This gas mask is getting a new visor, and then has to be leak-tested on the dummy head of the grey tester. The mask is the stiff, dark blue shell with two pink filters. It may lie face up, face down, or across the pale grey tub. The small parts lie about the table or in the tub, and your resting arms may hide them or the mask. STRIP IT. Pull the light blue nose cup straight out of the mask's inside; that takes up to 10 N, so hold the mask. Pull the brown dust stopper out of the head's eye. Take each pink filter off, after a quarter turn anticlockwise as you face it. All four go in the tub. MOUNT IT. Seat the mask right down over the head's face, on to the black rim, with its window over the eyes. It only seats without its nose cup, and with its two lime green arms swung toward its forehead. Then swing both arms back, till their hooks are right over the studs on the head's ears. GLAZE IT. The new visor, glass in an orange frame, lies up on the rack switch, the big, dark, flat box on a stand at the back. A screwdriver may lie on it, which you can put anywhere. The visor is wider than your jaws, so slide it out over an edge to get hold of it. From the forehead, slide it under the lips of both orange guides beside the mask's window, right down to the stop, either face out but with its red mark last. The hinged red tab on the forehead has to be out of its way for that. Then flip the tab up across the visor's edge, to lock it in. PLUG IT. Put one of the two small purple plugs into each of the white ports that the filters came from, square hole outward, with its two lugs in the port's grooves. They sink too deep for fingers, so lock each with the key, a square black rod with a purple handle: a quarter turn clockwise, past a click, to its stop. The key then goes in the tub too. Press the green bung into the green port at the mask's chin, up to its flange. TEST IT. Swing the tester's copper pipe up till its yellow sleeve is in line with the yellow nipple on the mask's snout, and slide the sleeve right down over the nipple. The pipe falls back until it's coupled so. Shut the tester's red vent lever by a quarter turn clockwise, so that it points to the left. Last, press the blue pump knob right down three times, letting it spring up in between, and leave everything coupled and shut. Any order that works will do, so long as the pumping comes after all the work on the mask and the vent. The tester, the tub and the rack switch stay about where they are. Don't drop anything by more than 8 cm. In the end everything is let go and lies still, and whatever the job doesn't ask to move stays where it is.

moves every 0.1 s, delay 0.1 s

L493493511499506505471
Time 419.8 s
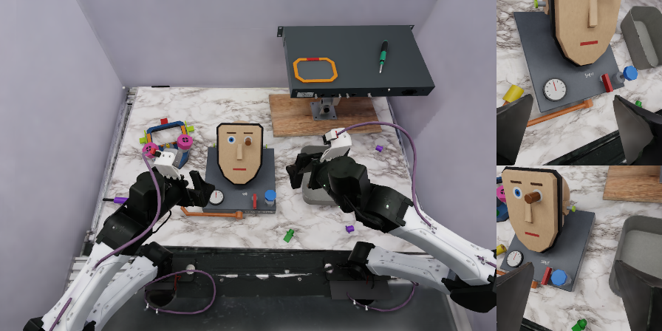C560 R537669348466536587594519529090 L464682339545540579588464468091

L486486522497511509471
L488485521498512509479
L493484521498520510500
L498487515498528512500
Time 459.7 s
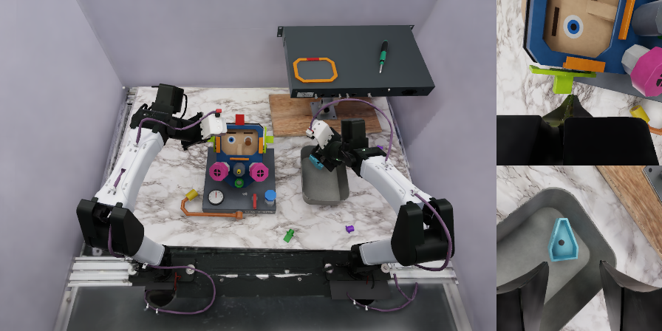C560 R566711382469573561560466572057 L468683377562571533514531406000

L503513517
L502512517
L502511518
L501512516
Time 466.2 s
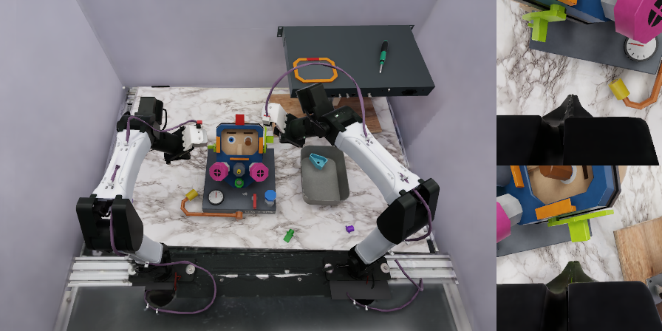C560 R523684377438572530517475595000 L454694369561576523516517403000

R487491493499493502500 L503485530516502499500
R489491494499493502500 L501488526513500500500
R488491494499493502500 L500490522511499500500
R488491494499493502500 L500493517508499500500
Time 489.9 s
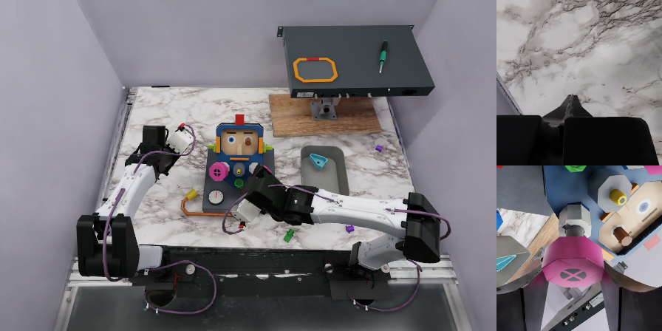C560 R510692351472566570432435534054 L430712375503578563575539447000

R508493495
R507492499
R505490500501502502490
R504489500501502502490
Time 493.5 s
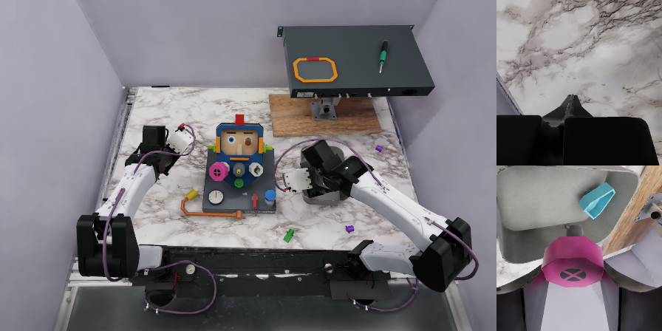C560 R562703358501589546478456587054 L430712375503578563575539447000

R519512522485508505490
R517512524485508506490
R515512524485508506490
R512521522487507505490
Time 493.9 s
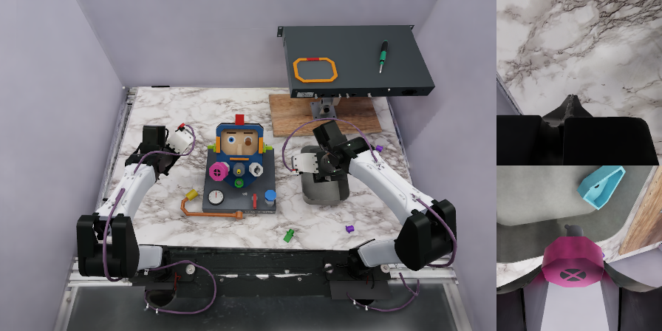C560 R571706367505593535492465593054 L430712375503578563575539447000

R507528515488504505490
R501525506490501505490
R497525504494499505490
R494522503497498505490
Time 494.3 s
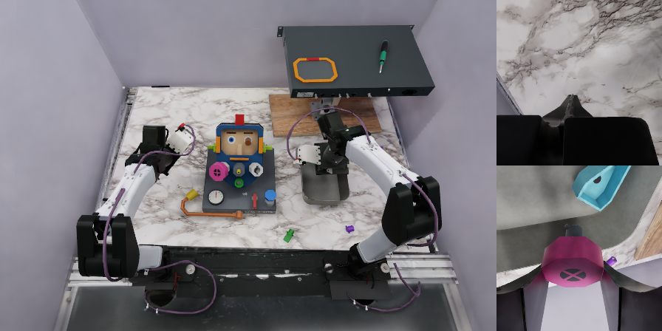C560 R575714372507597525500475597054 L430712375503578563575539447000

R494524501498497505490
R495524497496498504490
R496524495496498503490
R496521496496498503490
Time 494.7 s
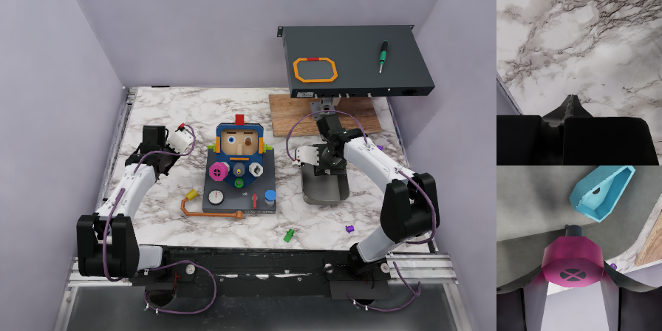C560 R574718374506596526500474596054 L430712375503578563575539447000

R496521496496498503490
R497521495496498503490
R497520495496498503490
R497519494496498503490
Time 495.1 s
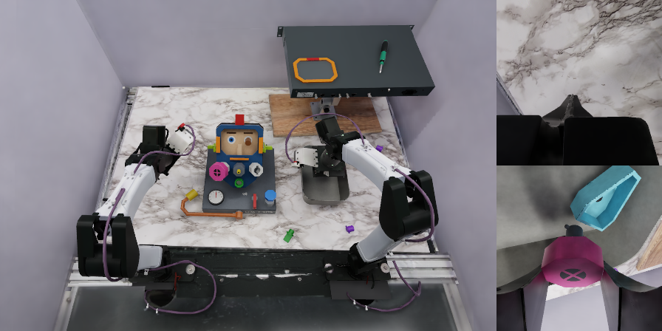C560 R574721374506596527500473596054 L430712375503578563575539447000

R497519494496498503490
R497517494495498503490
R497515494495498503490
R497512494495498503490
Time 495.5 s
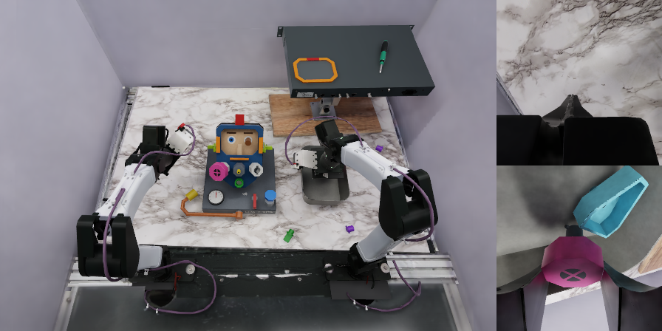C560 R574724374506596527500473596054 L430712375503578563575539447000

R497510494495498503490
R497510493495498503490
R498510492495498503490
R498509493495498503490
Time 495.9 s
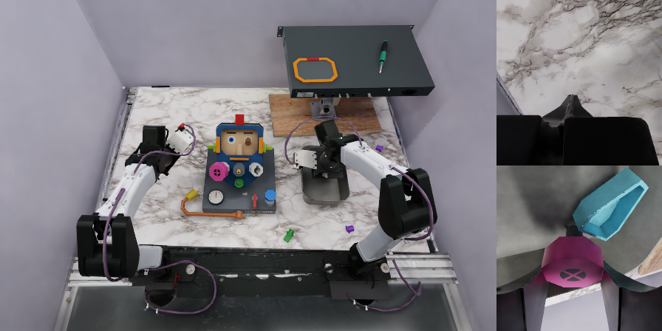C560 R574724374505596527500473596054 L430712375503578563575539447000

R499507494496498502490
R499503496
R499501497
R500500497
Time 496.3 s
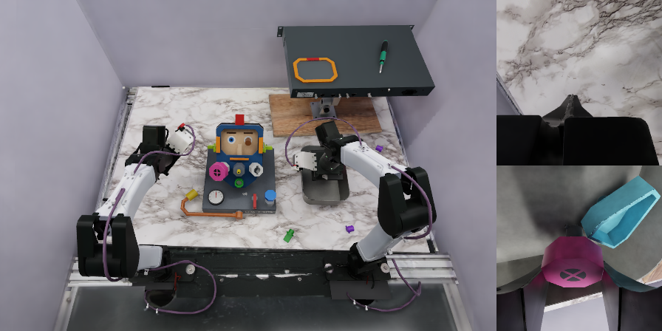C560 R573726373502597524499476597054 L430712375503578563575539447000

R501500498
R501500498
R501500498
R501500498
hold
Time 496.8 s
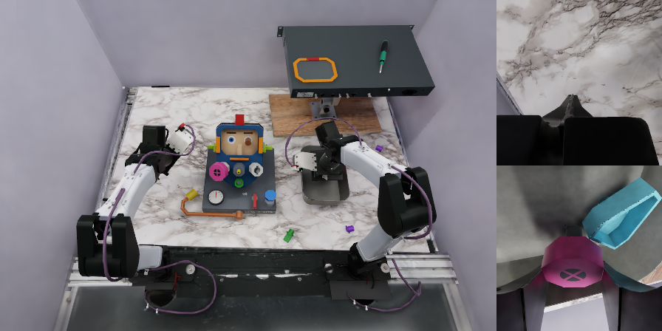C560 R573727373502597523499477597054 L430712375503578563575539447000

hold
hold
hold
hold
R500499500501501500514
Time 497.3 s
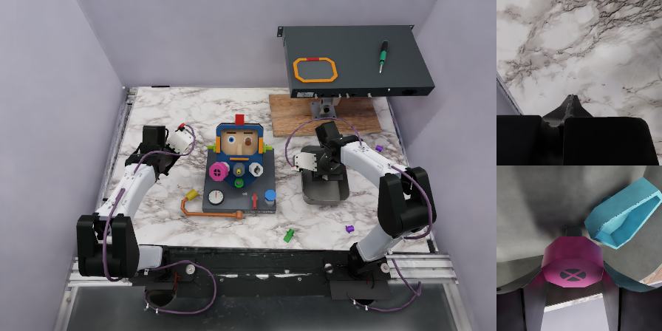C560 R573727373502597523499477597054 L430712375503578563575539447000

R500499500501501500514
R500499500501501500513
hold
R500486501
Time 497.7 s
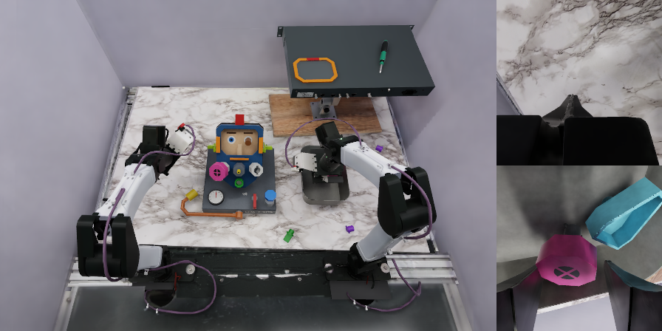C560 R574727372502597523499477597067 L430712375503578563575539447000

R499474501
R499462502
R498451505503501501500
R497447505503501501500
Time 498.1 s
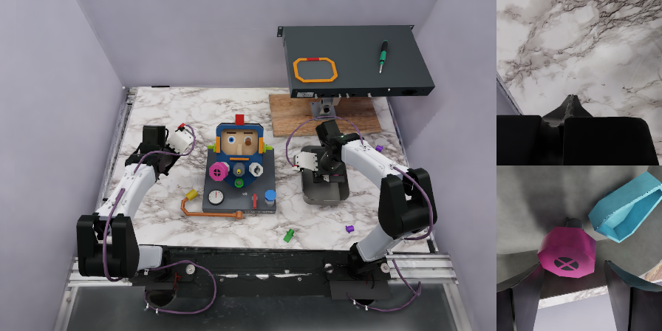C560 R574723372502598521499479598067 L430712375503578563575539447000

R498450501
R502462488499509501500
R505473477497517502500
R508481469496524503500
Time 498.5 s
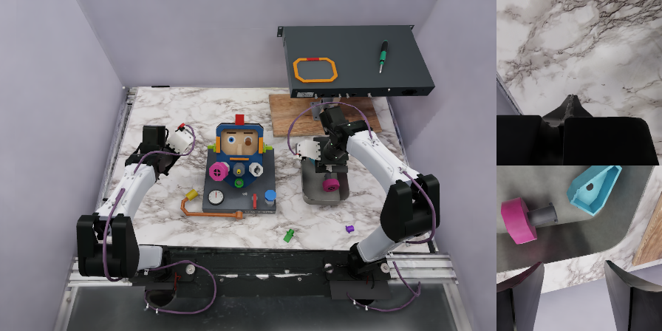C560 R573711373502597523502477597067 L430712375503578563575539447000

R508483467497527503500
R507484469497529503500
R507485470498530503500
R507487471497531503500
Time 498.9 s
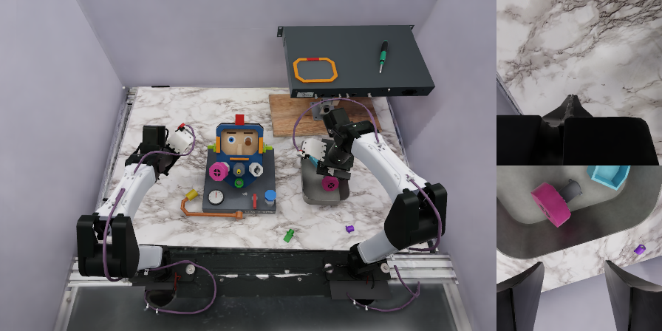C560 R576707364504598518525481595067 L430712375503578563575539447000

R507489472497531503500
R507490472497531503500
R508491473497531503500
R509492473497531503500
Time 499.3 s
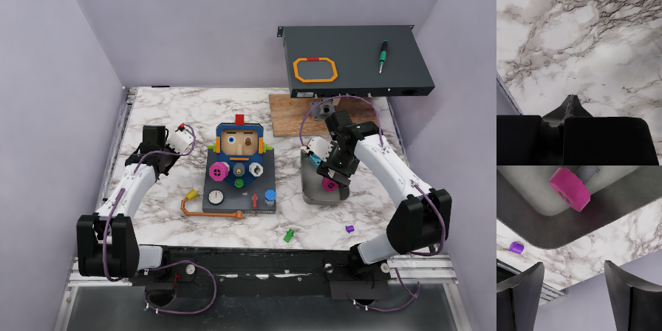C560 R577706356506599513550485585067 L430712375503578563575539447000

R509493473497531503500
R508495473496531503500
R508498473496531504500
R507500473495531504500
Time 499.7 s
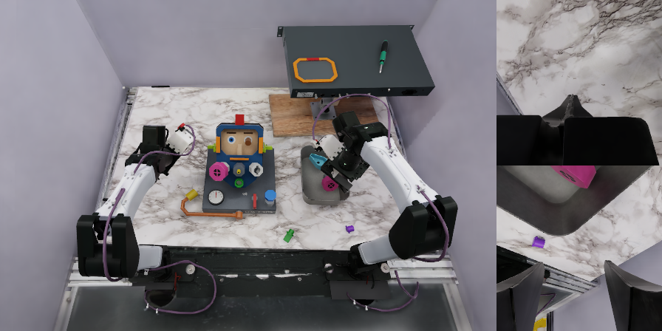C560 R580704350508599510572488568067 L430712375503578563575539447000

R507501473495531504500
R505501474495530505500
R504501475495530505500
R504502476495530505500
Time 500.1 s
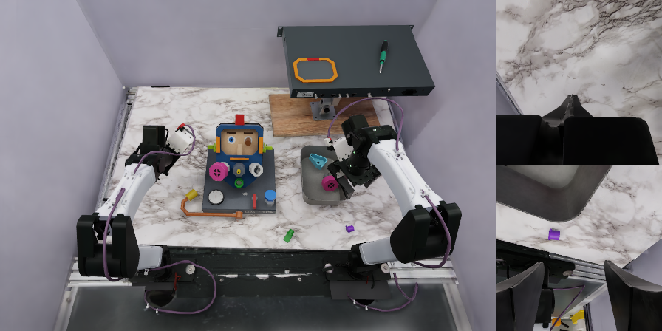C560 R583704343507600504589492545067 L430712375503578563575539447000

R503503477495530505500
R503504478495530505500
R502504479495529505500
R502504481495529505500
